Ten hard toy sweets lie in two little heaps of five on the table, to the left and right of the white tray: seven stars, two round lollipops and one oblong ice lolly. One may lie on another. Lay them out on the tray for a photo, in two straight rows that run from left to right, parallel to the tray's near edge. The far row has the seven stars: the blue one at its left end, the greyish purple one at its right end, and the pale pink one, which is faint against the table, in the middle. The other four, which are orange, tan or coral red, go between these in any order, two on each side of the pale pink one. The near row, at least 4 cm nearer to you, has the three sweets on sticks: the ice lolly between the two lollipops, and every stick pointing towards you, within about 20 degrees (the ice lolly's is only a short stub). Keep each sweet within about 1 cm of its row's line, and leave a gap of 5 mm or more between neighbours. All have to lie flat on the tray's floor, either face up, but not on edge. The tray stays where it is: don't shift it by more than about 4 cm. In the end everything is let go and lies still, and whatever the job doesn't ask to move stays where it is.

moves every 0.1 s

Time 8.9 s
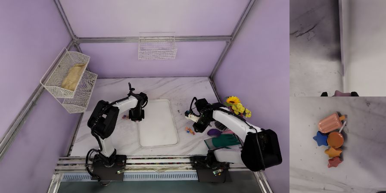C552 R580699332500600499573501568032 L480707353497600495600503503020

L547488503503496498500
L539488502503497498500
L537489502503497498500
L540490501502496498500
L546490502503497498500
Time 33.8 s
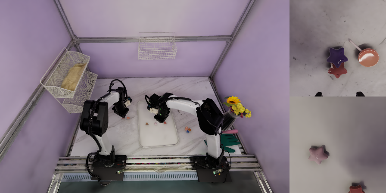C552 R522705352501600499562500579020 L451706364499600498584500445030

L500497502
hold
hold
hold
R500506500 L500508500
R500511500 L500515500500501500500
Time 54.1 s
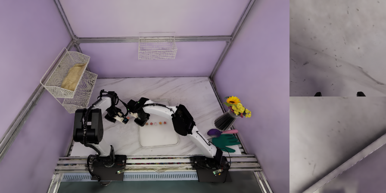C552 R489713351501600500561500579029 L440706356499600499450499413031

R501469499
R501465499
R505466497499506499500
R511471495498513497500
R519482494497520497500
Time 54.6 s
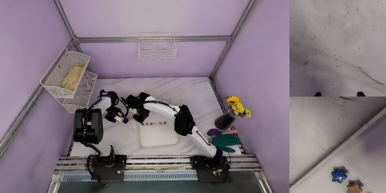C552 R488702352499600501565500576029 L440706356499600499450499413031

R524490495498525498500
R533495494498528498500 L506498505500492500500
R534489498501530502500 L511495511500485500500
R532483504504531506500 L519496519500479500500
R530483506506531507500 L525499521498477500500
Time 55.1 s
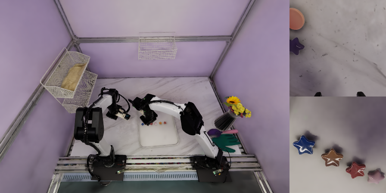C552 R503704347507600495585497553029 L443704362499600503461502408031

R528486505506531507500 L527503518496475500500
R528490504505531506500 L525504516496473500500
R530493504504531505500 L521505512496472500500
R531493504504531505500 L518506509497472500500
R531492503505531505500 L513507505496472500500
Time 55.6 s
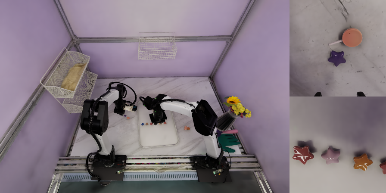C552 R518704347505600495598496520029 L451704370499600502490502401031

R531492502505530505500 L511508502497473500500
R531492502505530505500 L507507500497480500500
R532493502504530504500 L506506497497488500500
R534495502504530504500 L505504497498494500500
R534495501504530503500 L505504497498497500500
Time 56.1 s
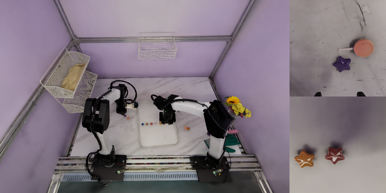C552 R532704346503600496599496486029 L452705371499600501509501400031

R535496500504530503500 L504504497
R534496500504530503500 L505504497
R535496500503530503500 L504504497
R535497500503530503500 L502502498
R535497500503530502500
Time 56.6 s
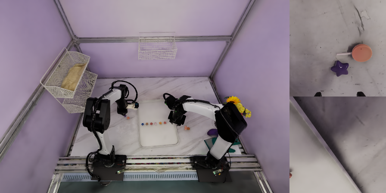C552 R547704345502600497588496452029 L453706370499600500510500401031

R535498498503529502500
R535498498503529502500
R535499497503529502500
R523498498503521502500
R520499498503521502517
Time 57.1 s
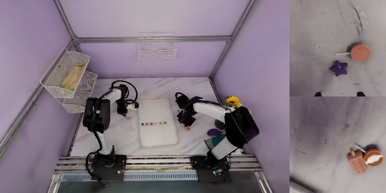C552 R560704344501600497568497426032 L453706370499600499511499401031

R518499499503520502517
R517499498502518501511
R516498498502519501500
R513498498502519501500
R514499496502519501500
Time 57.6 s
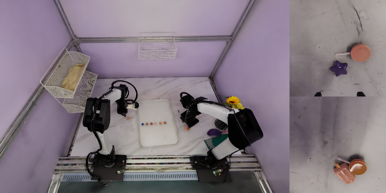C552 R566705344501600497551497414046 L453706370499600499511499401031

R511499497502515501500
R509499497502515501500
R509499497502517501500
R510499497502519501500
R510498497502523501500
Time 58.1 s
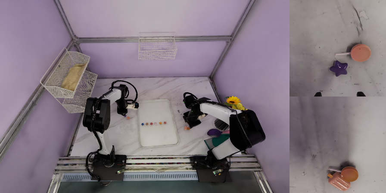C552 R570705343501600498534497406046 L453706370499600499511499401031

R508498497502526501500
R506498497502520501500
R504499497502514501500
R502499497502508501500
R502499497502505501500
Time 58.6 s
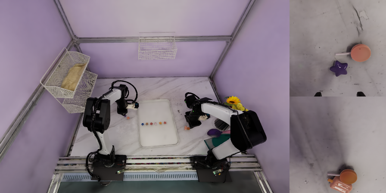C552 R571705344500600498518498402046 L453706370499600499511499401031

R502499497501504501500
R502498496501503501500
R501498497
R501499498
hold
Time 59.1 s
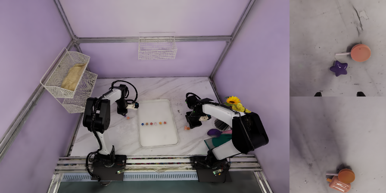C552 R572704343500600500515500401046 L453706370499600499511499401031

hold
hold
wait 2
R499509499500501500500
R499516499500502500500
R499519500
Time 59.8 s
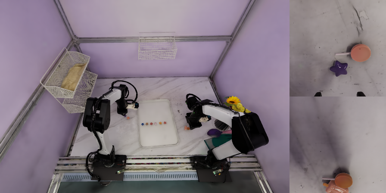C552 R572707342500600499514499401046 L453706370499600499511499401031

R498516502500502500500
R497514504
R497513503
R498513502
R499513501
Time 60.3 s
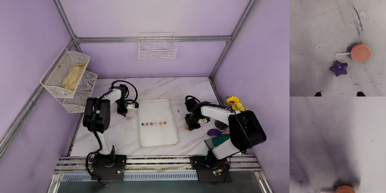C552 R572711342499600500512500401046 L453706370499600499511499401031

R499513501
R498513501
R498510501
R498506501
R499504501
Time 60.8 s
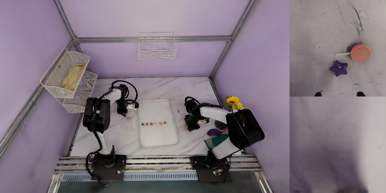C552 R572714342499600500512500401046 L453706370499600499510499401031

R499503501
R499503500
R499503499
R499503500
hold
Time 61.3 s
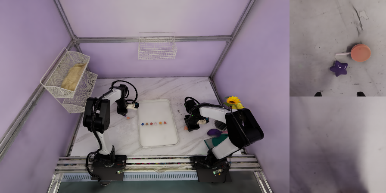C552 R572715342500600499512499401046 L453706370499600499510499401031

hold
R500500501501500500495
R500500501501500500495
R500500501500500500494
R500500500500500500494
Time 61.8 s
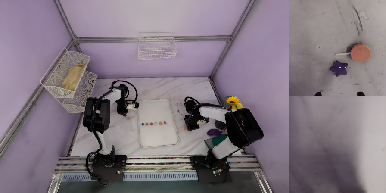C552 R571715343499600500512500401039 L453706370499600499510499401031

R500500499500500500494
R500500499500500500494
R501500499500500500494
R501500499500500500494
R500500499500500500495
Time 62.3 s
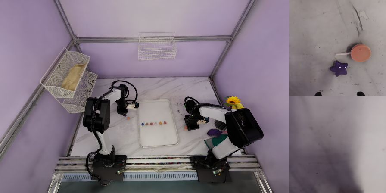C552 R571715343499600500511500401035 L453706370499600499510499401031

R500487499500500500507
R500473499
R499467499500494500500
R496465500501488500500
R494475497499481499500
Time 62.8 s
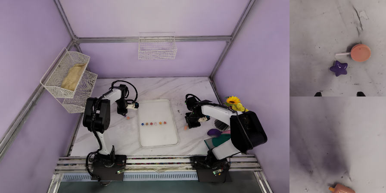C552 R571707344499600501516501401035 L453706370499600499510499401031

R493482493498475499500
R491487493498472499500
R488488494499470499500
R485488496501470500500
R485489497501470500500
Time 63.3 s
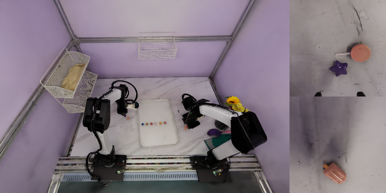C552 R566705341500600498546498411035 L453706370499600499510499401031

R485490498501470500500
R485490499501470500500
R485491499501469501500
R485493499501470500500
R485494498501470500500
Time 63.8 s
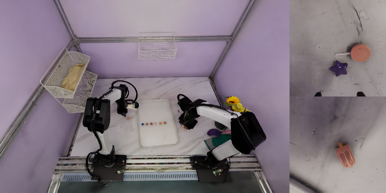C552 R561703340500600499574500432035 L453706370499600499510499401031

R484495498501469500500
R484495499500469500500
R484496499500469500500
R484496500501470500500
R484496499501470500500
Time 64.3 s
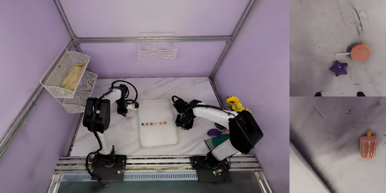C552 R555703338500600499593499462035 L453706370499600499510499401031

R483496499501470500500
R483496500501469500500
R483496500501469500500
R483496500501469500500
R483496500501470500500
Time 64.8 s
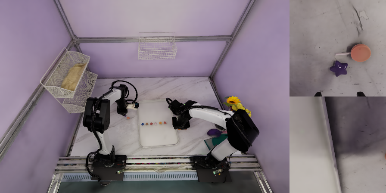C552 R549703336500600499600500496035 L453706370499600499510499401031

R483497500501470500500
R484497500501470500500
R483497500501469500500
R483497500501469501500
R482497500501469501500
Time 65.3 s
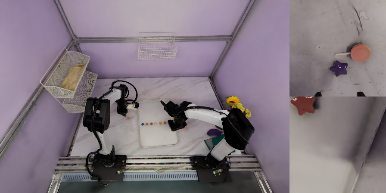C552 R543703335501600498595500531035 L453706370499600499510499401031

R483498500501469501500
R481498500501469501500
R481499500501469501500
R480499500501469501500
R481499500501469501500
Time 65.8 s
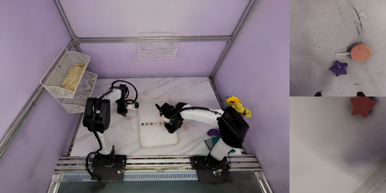C552 R538704334501600498579500562035 L453706370499600499510499401031

R481499500502469501500
R482499501502469502500
R482500502502469502500
R483500503502469502500
R484500503502469502500
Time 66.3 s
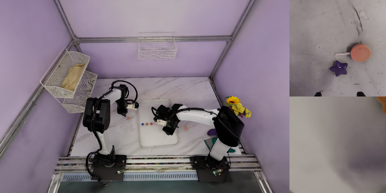C552 R533706332503600497553501585035 L453706370499600499510499401031

R485500503502469502500
R486500504502469502500
R487501505502469502500
R489501505502468502500
R489504504502472502500 L501509500
